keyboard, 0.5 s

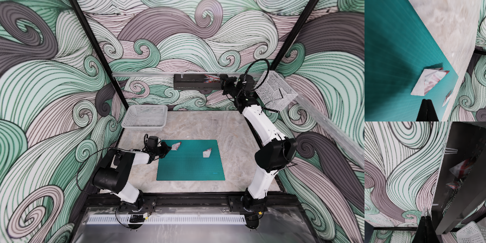R 242 363 647, -30 2 95, 6 100 0, 1. L -86 760 387, 60 63 49, 48 -78 41, 0. Camera 800, 0 76 65, 100 0 0

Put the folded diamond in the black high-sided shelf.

R> a11 f7 w37 l3 x1
